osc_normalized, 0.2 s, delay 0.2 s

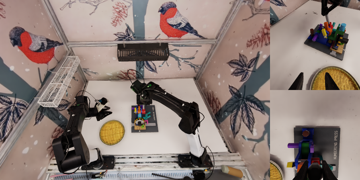R 352 4 172, 34 1 -94, 0 -100 -1, 21. L 282 241 183, 37 -76 -53, -90 -45 1, 36. Camera -119 63 883, 64 0 -77, -2 -100 -1

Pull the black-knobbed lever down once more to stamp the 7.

[-0.073, -0.004, 0.008, -0.004, 0.071, 0.001, 0.62, 0.000, 0.000, 0.000, 0.000, 0.000, 0.000, 0.19]
